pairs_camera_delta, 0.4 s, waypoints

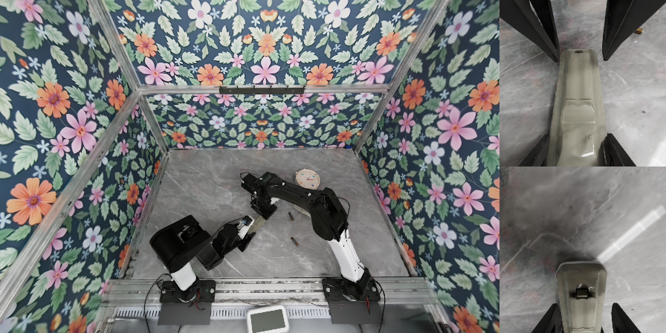R 61 221 929, 3 66 75, 71 52 -47, 49. L -1 287 913, 60 -14 79, 71 54 -45, 49. Camera 901, 0 -64 -77

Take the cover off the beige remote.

R: position x=-1 y=+10 z=+11 rotation rx=+0.3 ry=-0.3 rz=+0.8 grip=+1 | L: position x=+0 y=-1 z=+1 rotation rx=+0.1 ry=+0.0 rz=+0.2 grip=-43
